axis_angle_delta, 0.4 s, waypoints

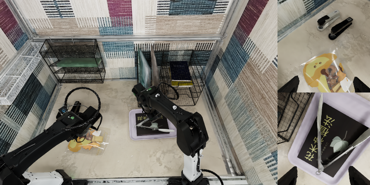R 347 -133 145, 25 -16 -96, -84 -52 -13, 80. L 250 268 194, 47 51 -72, 73 -69 -1, 85. Camera -123 -68 909, 63 0 -77, -2 -100 -2

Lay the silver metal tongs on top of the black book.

right position: -0.6 0.1 0.1; rotation: -0.83 0.50 -0.26 0.8; gripper: 8.0
left position: 0.0 0.0 0.0; rotation: 0.86 -0.03 -0.50 0.2; gripper: 8.5
